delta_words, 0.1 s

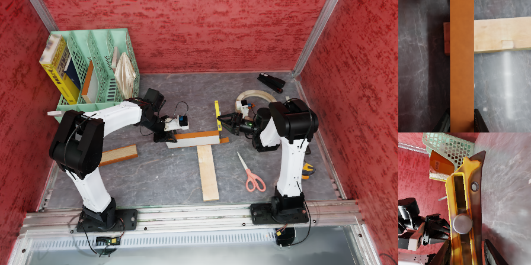R 102 772 549, -93 12 36, 19 97 17, 34. L -92 775 462, 53 85 2, 4 -1 -100, 22. Camera 848, 1 85 53, 100 -1 0

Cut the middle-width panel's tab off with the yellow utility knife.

R right 4 down 12 near 1 tipnear 1 cw 1 close 34 L close 22
